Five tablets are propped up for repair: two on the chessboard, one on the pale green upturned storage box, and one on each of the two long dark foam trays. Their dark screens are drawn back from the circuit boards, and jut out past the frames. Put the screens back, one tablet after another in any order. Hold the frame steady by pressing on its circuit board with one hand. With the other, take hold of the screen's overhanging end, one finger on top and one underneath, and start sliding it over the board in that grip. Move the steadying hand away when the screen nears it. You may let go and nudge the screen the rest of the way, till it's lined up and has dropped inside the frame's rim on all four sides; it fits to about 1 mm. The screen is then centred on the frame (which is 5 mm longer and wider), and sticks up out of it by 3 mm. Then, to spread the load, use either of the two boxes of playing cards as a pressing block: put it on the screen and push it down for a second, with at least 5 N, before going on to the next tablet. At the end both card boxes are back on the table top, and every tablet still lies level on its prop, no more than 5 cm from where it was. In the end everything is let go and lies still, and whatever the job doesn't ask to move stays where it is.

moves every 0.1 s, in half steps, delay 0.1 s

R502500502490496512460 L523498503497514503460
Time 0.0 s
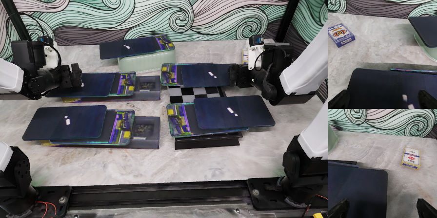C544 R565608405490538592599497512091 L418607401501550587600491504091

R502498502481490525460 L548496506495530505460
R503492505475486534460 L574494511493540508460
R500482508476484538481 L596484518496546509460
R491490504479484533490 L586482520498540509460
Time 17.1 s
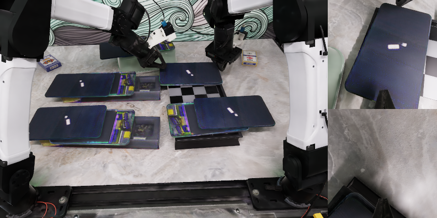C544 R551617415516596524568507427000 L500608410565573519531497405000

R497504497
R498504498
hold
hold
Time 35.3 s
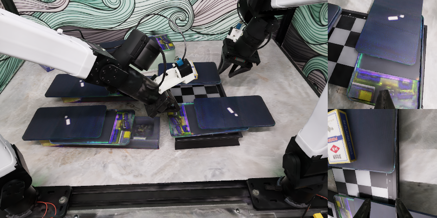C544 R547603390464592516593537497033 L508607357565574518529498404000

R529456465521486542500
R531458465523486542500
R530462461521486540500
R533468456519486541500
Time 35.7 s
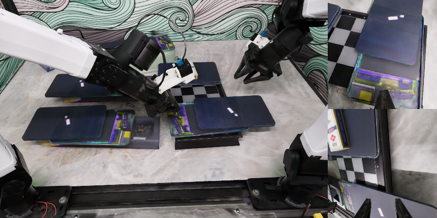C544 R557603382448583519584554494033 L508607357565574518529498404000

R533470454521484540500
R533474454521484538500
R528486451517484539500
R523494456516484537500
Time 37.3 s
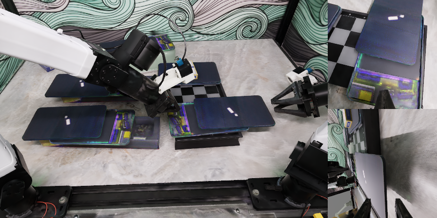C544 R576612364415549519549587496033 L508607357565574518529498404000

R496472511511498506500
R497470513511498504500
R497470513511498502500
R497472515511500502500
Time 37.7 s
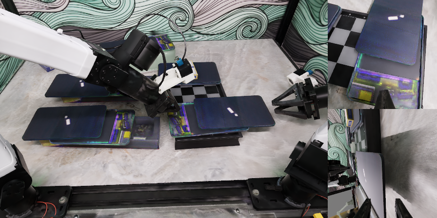C544 R576612363414547519547588497033 L508607357565574518529498404000

R496476511509500502500
R495482507
R497486505
R498492502
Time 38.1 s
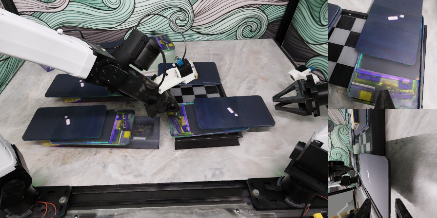C544 R576610365413545521546589500033 L508607357565574518529498404000

R498496502
hold
hold
hold
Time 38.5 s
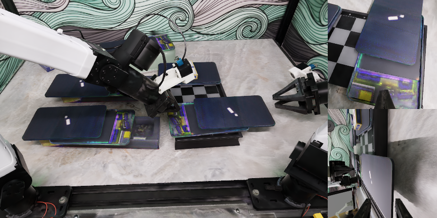C544 R576609365413545522546589501033 L508607357565574518529498404000

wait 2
R502516498499500515500 L500522500
R503528495498498529500 L500546500
R499538494498498529500 L500554500
R494538493498500521500 L503546503
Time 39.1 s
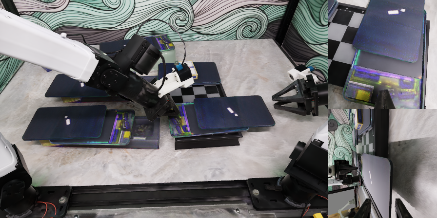C544 R576611365410539520540592501033 L507612356564575517529497404000

R478518494502500510500 L507522505505500495500
R466510493 L498526500
R461510492 L493526497
R462508496 L491526496
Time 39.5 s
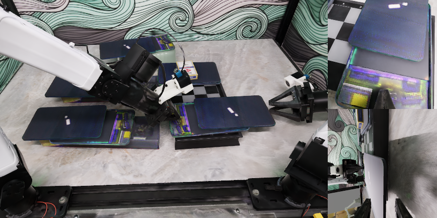C544 R573614364408533520534594501033 L509614356567572518528498404000

R480506500 L489526496497500507500
R490506500 L489526494497500507500
R498508498500504498475 L487526495497500507500
R497506497498502500475 L486524493495498507500
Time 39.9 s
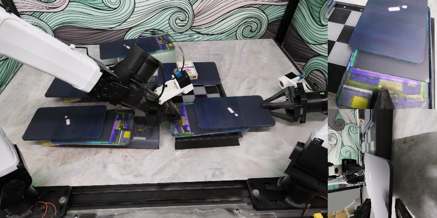C544 R570614364408533520534594502026 L509614357568571519528498404000

R497506497498502500487 L486524493496498509500
R497504497 L484524493496498509500
R497504497 L484524493496498509500
R500504498 L486524493496498509500
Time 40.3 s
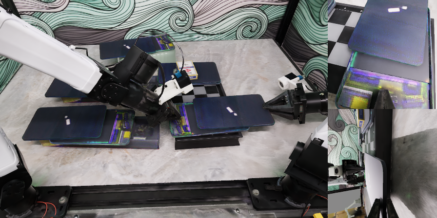C544 R569614364408533521534594501009 L509614357569570519528499404000

R502504498 L486524493494498510500
R502504500 L484524493494498510500
R497502497506496499500 L486524493494500510500
R493498495512494497500 L484524493496500509500
R482498494510494498500 L486524493496498509500
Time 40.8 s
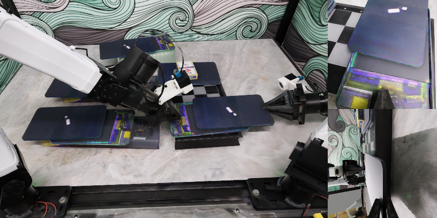C544 R569614364408532521533594501009 L509614357569570519528499404000

R474498491508492498500 L484524493494498510500
R474500493508492498500 L484524493494498510500
R479504496507492496500 L484524493494498510500
R483506498507492496500 L484524493494498511500
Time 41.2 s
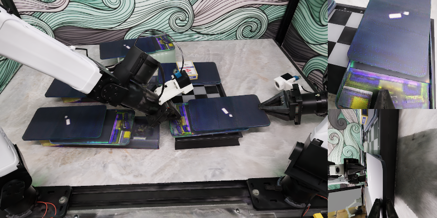C544 R565614363407531520532595503008 L509614357569570519528499404000

R485506497507492494500 L484524493494498511500
R485506497507492494500 L484524493494498510500
R483508498507492494500 L484524493494498510500
R483508498507492494500 L484524493494498510500
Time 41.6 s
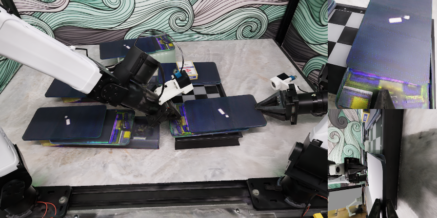C544 R563613363406530519531595503008 L509614357569570519528499404000

R489510498507492494500 L484524493494498510500
R498510498507494492500 L484524493494498511500
R502510500507494492500 L484524493494498511500
R502510500507494492500 L484524493494498510500
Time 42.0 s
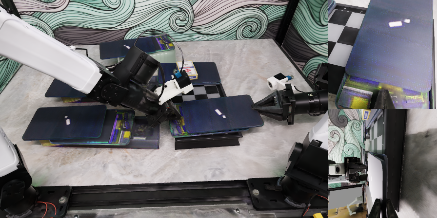C544 R561613362406530518531595503008 L509614357569570519528499404000

R502510500507494492500 L486522493494498510500
R502510500507494492500 L484524493494498510500
R502510500507494492500 L484524493494498511500
R502510500507494494500 L484524493494498511500
R502508500507496494500 L484524493494498511500
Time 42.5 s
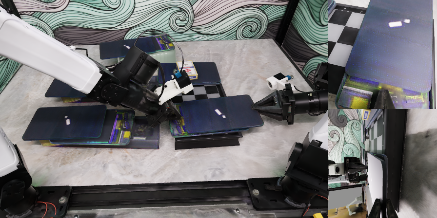C544 R561613362406530518531595503008 L509614357569570519528499404000

R502508502507496494500 L486524493494498510500
R502508502507496494500 L486522493496498509500
R502506500505496497500 L484522493496498509500
R504506499505498497500 L484524493494498511500
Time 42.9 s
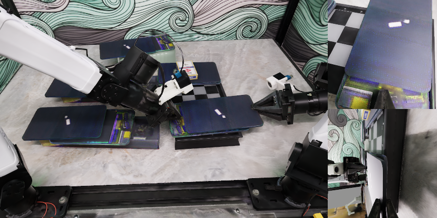C544 R561613363406530518532595504008 L509614357569570519528499404000

R504504499 L484524493494500510500
R504504499 L484524493494498511500
R502504500 L484524493494498510500
R502504500 L484524493494498510500
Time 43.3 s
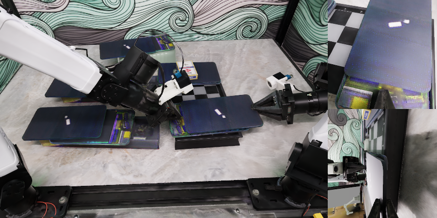C544 R561613363406531518532595506008 L509614357569570519528499404000

R502504498 L484524493494498510500
R502504498 L484524493494498511500
L484524493494498511500
L484524493494498511500
L491500496498498502500
L498476498503500495500
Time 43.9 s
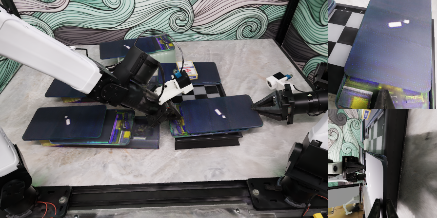C544 R561614363407531518532594507008 L509614357569570519528499404000

R496502499498498500500 L502454502506500490500
R494502499 L507430505511500483500
R492502500500496500500 L510432506511500483500
R487504499 L514434509511500483500
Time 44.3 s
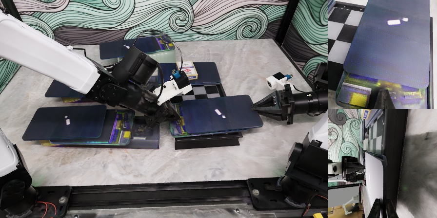C544 R561614363407531518533594507008 L508614356568570519528499404000

R485504499 L517440513511500483500
R487502499 L517442513511500483500
R490500500497500503524 L517442513511500483500
R492498500497500503524 L519440512511500483500
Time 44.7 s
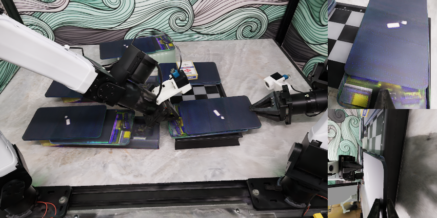C544 R560615363407533515535593511013 L508613356569570519528499404000

R490488500492504510515 L517446513509500484500
R485476499485510518500 L517458511508500488500
R485476499483510518500 L514472509506500490500
R487476499483510516500 L512480508505500493500
